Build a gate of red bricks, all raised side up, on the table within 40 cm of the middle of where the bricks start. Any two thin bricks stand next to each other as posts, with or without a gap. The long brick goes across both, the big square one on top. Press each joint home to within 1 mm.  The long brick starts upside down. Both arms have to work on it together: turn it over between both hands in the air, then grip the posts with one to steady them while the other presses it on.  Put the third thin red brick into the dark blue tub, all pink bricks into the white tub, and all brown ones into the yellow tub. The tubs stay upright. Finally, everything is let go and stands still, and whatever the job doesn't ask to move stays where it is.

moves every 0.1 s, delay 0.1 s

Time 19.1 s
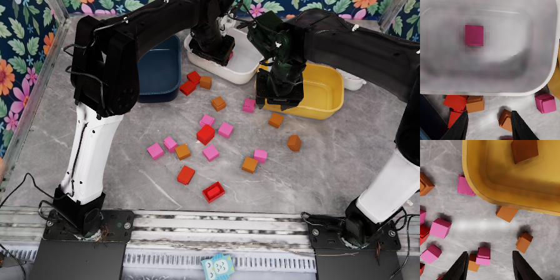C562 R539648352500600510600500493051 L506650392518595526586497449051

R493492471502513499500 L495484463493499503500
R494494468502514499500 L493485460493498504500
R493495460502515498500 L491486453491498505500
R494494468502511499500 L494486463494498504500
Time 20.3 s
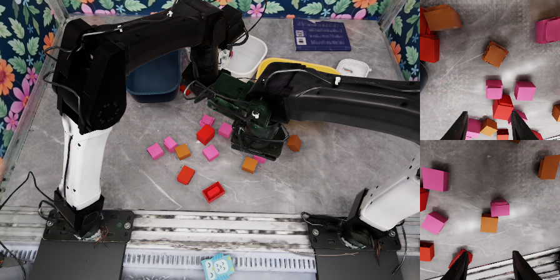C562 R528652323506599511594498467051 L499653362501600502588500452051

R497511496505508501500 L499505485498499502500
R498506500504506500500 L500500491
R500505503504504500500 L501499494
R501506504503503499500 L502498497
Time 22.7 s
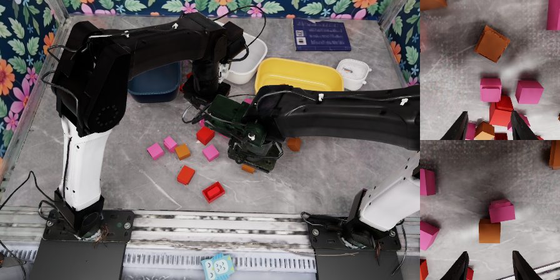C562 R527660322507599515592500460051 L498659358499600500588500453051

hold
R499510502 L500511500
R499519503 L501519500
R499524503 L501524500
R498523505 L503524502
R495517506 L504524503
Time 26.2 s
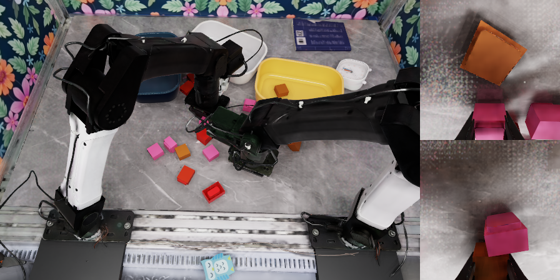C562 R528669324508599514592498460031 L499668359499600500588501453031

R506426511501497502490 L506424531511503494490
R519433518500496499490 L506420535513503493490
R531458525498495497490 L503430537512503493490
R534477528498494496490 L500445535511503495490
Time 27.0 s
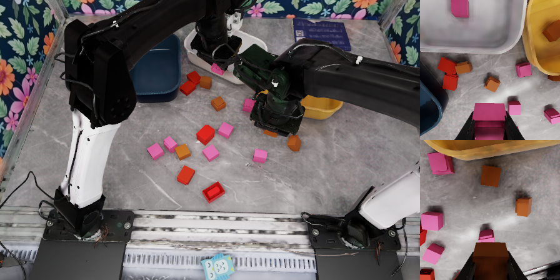C562 R540649338509599515592498461031 L507637378512597520586499449031

R517489534501493503490 L507494543508503496490
R512490529502494503490 L505493536507502496490
R511492529501493503490 L505499534507502496490
R511494532501492503490 L507505534508503496490
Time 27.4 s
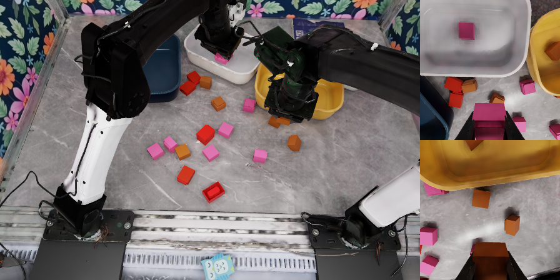C562 R548648346509599514593497464031 L510638389515596525585500448031

R514493539502493503490 L510511541510503494490
R510493533503494503490 L509508536509503494490
R509492533503493503490 L509510537511503493490
R510492535502493503490 L512511538512503492490
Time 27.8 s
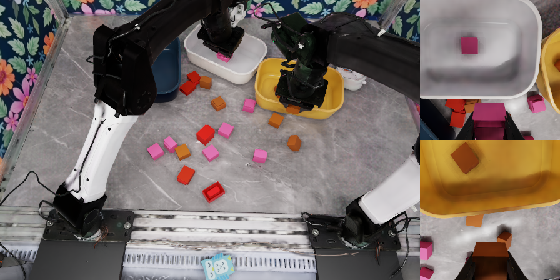C562 R555648355508599513594496467031 L511645397517594529584501446031

R514492541502493503490 L514517541513503491490
R512493534503495503490 L512514535511503492490
R512493533503494503490 L509519530509502494490
R513492535503493503490 L508520525508502494490
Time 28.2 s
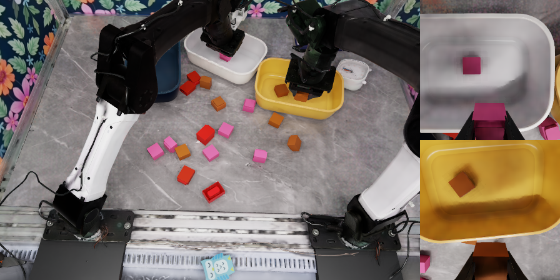C562 R561648363508599513595497469031 L514652404521591535584501445031

R516492543503493503490 L509523524508502494490
R513493533503495503490 L507516520507502495490
R510505528502494503490 L506513518506502495490
R508515526502493503490 L505510515506501495490
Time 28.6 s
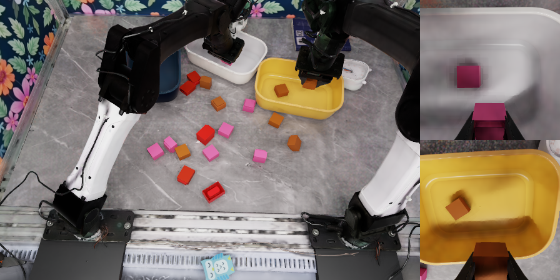C562 R569648373507599514596497471031 L515661408523590538583502445031

R508521531503493503490 L504510513505501495490
R505527527504495503490 L503506511504501496490
R500528521505495503490 L503498512504501496490
R495527514504495503490 L503495512504501496490
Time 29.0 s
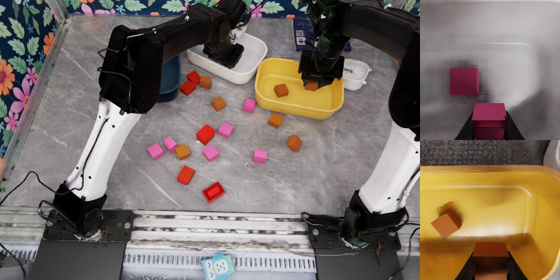C562 R572658378506599513597497475031 L516665408524589539583502445031

R495523511504496503490 L502495510503501496490
R495518512504497503490 L502495509503501497517
R495514511504498503490 L501496509503501497517
R495513511504499503490 L501497508502501497512
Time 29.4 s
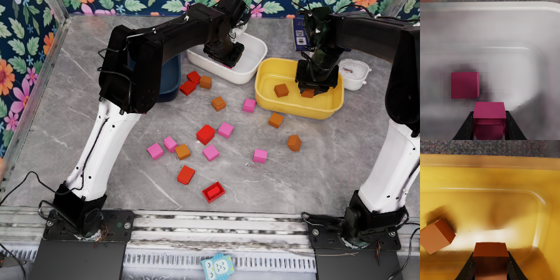C562 R572665378506599513597497478031 L516665409525588540583501444040

R495512510503499503490 L501497505
R496509508503499502490 L501499502
R496507508503499502490 L502498501
R496508507502499502490 L502498500
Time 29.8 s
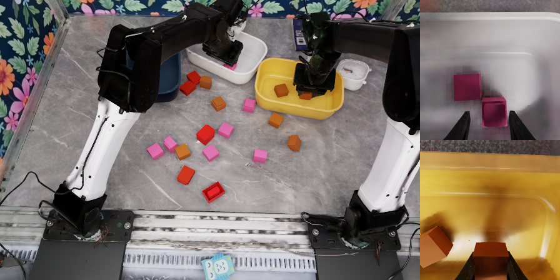C562 R572668379506599514598498478031 L516664411527587541583500444046

R495509507502499503490
R495510507502499503490
R496507506502499503490
R496503507502499502490
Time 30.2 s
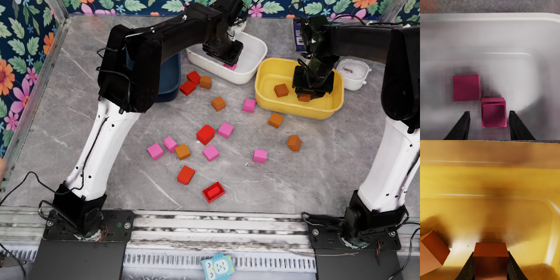C562 R572671379506599514598498478031 L516664411527587541583500444046

R496501507502499502517
R496500506502499502517
R496500506501499502512
R496500506
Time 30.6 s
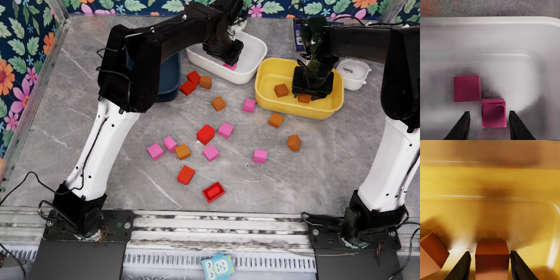C562 R571671379506599515598498478047 L516664411528587541583500444046

R496500505
R497498506
R497496506
R498496505
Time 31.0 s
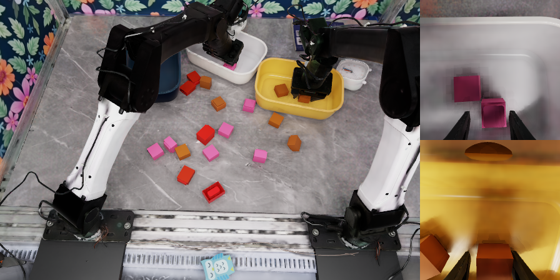C562 R571672380504599515598499479047 L516664411528587541583500444046

R499498503
hold
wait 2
L500487500
L500474500
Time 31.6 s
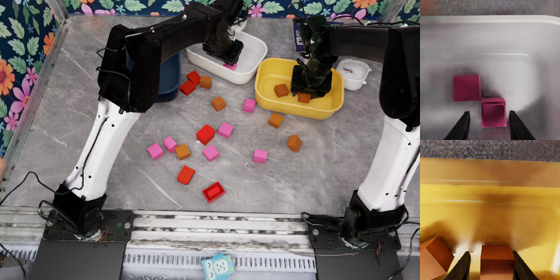C562 R571672381504599516598500479047 L516664411527587541583500444046

L497462496500501501505
L494458491498502502505
L491461485496503504500
L484468474496504504500
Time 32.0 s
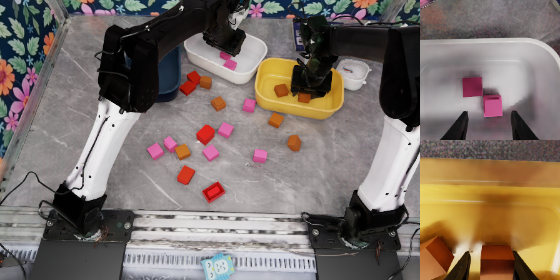C562 R571672381504599516598500479047 L516653412528587541582500443051

L478481464495505505500
L472490455493505505500
R499491500 L475482459497506502500
R499483499 L477477462501506500500
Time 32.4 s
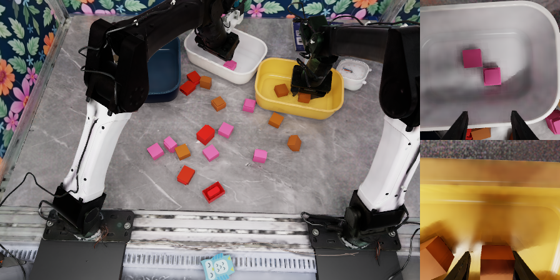C562 R571671381504599516598500479047 L508652399522592531580501439051

R498476498 L477477465502505499500
R494467494500498500505 L478479467503505499500
R490458491500495500505 L478483468502505499500
R485450490500492500500 L477486466501505500500
